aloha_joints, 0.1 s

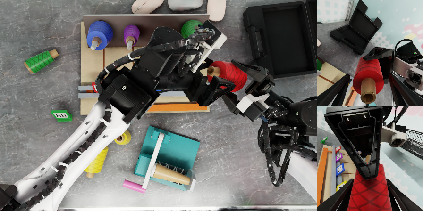R joints -4 102 38 66 -59 -35, 401 -183 185, 56 83 0, 66 -45 60, 67. L joints -40 126 107 -13 40 -17, 400 -156 204, 12 -90 -41, -75 -36 56, 85. Camera 278 -4 719, 10 -3 -99, 0 -100 3
[-0.691, 2.201, 1.874, -0.230, 0.690, -0.289, 0.93, -0.069, 1.785, 0.655, 1.155, -1.032, -0.611, 0.73]

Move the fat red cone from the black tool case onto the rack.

[-0.692, 2.199, 1.875, -0.233, 0.669, -0.288, 0.49, -0.069, 1.785, 0.655, 1.155, -1.032, -0.611, 0.28]
